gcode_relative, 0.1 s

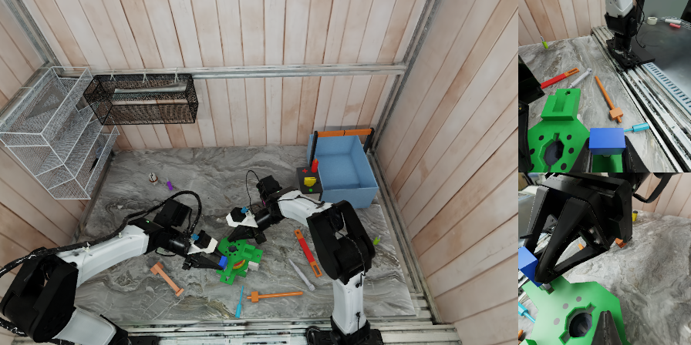R 268 0 124, -33 86 -39, 93 36 0, 0. L 188 26 145, -30 -87 -39, -94 33 -1, 26. Camera -115 -96 903, 63 1 -78, -2 -100 -3

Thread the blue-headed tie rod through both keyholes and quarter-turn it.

T2 G91 G1 X0.5 Y0.6 Z-0.7 A0.0 B0.0 C0.0 S0.0
